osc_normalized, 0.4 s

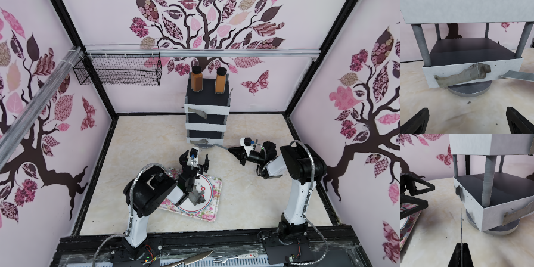R 388 -137 96, 45 89 -9, 89 -46 -2, 2. L 373 38 100, 94 -31 -12, -32 -95 -1, 93. Camera -112 80 870, 62 -7 -78, -9 -100 2

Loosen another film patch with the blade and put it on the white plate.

[0.003, 0.001, 0.001, 0.000, 0.000, 0.000, 1.00, -0.002, 0.001, 0.001, 0.000, 0.000, 0.000, -1.00]
